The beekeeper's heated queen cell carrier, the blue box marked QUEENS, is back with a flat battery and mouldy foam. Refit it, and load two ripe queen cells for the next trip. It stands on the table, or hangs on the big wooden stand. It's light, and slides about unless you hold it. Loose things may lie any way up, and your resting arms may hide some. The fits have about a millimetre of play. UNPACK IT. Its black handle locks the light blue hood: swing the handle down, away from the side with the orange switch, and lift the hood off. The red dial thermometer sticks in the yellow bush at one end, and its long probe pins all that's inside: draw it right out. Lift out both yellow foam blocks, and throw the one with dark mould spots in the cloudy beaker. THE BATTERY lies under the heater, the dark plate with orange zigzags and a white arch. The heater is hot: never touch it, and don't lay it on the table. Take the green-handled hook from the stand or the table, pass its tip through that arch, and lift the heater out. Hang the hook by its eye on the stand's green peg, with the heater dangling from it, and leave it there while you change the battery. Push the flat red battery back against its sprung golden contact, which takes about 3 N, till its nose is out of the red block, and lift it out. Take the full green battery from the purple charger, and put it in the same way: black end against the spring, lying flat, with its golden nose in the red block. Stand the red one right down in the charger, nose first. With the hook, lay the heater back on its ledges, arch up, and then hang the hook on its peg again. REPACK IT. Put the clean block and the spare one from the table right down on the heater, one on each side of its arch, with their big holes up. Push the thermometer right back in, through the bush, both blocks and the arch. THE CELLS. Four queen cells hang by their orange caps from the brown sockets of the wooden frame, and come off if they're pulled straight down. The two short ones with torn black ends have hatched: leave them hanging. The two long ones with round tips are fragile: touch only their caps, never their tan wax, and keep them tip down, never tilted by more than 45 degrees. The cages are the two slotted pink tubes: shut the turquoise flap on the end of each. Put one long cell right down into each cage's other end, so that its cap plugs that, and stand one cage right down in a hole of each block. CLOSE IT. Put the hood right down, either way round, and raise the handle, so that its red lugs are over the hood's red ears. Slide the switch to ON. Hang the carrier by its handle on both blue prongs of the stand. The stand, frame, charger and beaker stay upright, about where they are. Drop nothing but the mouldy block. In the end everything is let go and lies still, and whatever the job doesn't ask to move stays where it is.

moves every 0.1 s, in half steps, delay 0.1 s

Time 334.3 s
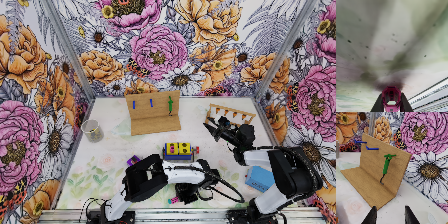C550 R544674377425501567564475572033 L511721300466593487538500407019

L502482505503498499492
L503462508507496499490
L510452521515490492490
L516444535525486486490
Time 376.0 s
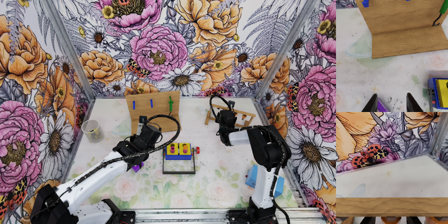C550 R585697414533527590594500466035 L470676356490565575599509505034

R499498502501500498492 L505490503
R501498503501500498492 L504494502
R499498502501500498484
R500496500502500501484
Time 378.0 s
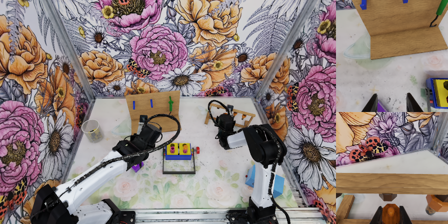C550 R584705412533529590594498466020 L470675356491565575600509504034

R472474435500506500490
R466452434500506500490
R458438432
R457436434499504502490
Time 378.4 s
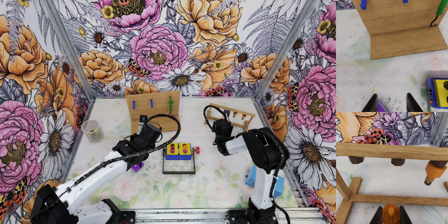C550 R578703403532530590594496468020 L470675356491565575600509504034

R466450438
R467460437494504499490
R467464437495504497490
R467464437495502497490
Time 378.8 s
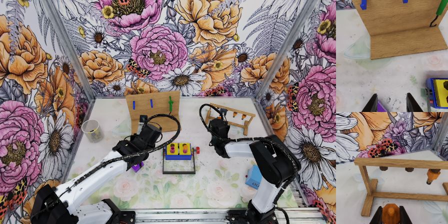C550 R569692396530528591595498470020 L470675356491565575600509504034

R465460436496502498490
R463462435498502499490
R460462436498502499490
R456470436498500499490
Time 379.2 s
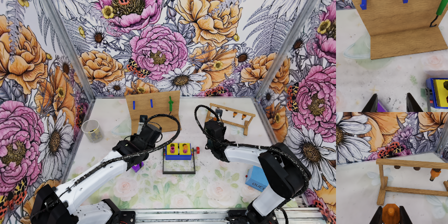C550 R559684388526528592596498474020 L470675356491565575600509504034

R454474435497498501490
R457474439499498502490
R455476438501496503490
R453478437502496501490
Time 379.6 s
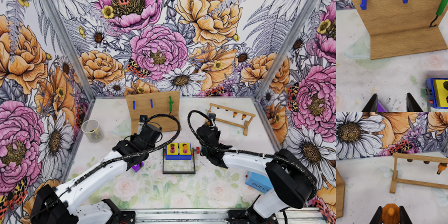C550 R549682379520529594598497480020 L470675356491565575600509504034

R454480439502496501490
R453480437502498501490
R455478438504498502490
R458476441504500504490
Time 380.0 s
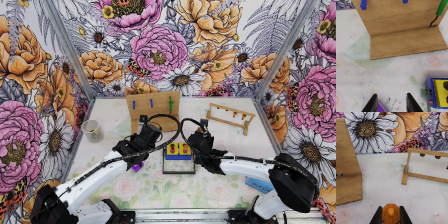C550 R538681370513529595599496487020 L470675356491565575600509504034

R459480439504500504490
R459482439503500504490
R460486440
R459494442503502499490
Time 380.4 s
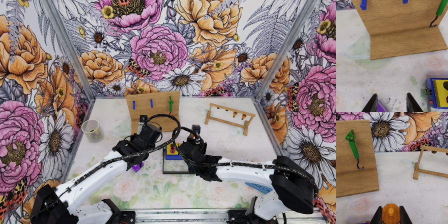C550 R527679361507529596600499493020 L470675356491565575600509504034

R459504442502502496490
R463512444501502494490
R458508446502502496490
R459500453503502499490
